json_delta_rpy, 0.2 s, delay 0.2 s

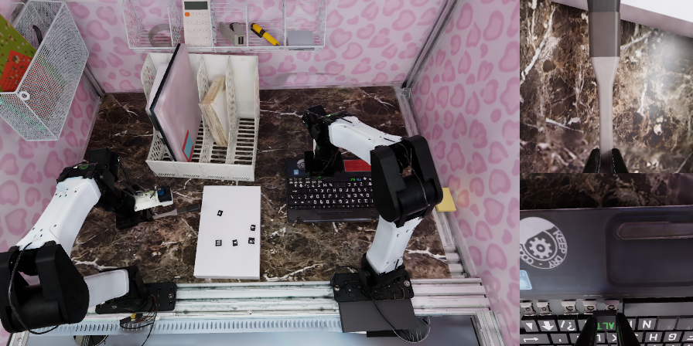R 313 -206 55, 2 -1 -100, -5 -100 1, 16. L 193 274 93, 4 -29 -96, -98 -19 1, 10. Camera -137 -27 875, 50 0 -87, -4 -100 -2

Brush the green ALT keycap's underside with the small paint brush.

{"right": {"position": {"x": 0.0, "y": 0.3, "z": 0.5}, "rotation": {"roll": -0.3, "pitch": -0.2, "yaw": -0.1}, "grip": 0.10}, "left": {"grip": 0.00}}
